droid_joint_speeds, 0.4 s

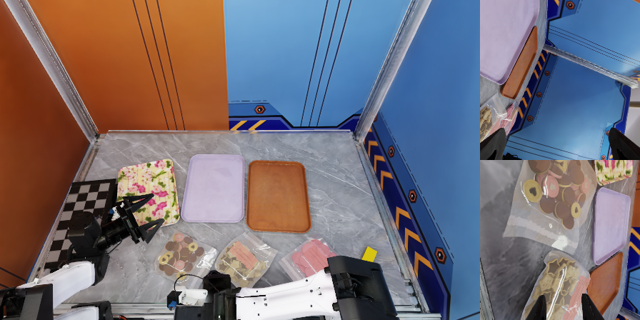R joints 92 92 59 -43 44 -8, 106 12 106, 70 19 -69, 71 -1 71, 32. L joints 6 69 12 49 57 -104, 285 190 167, 62 -78 -7, 31 16 94, 94. Camera -128 -62 881, 64 0 -77, 0 -100 -1

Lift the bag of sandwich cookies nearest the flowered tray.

[0.23, 0.66, 0.38, -0.19, 0.16, 0.68, 0.66, 0.00, 0.00, 0.00, 0.00, 0.00, 0.00, 0.00]
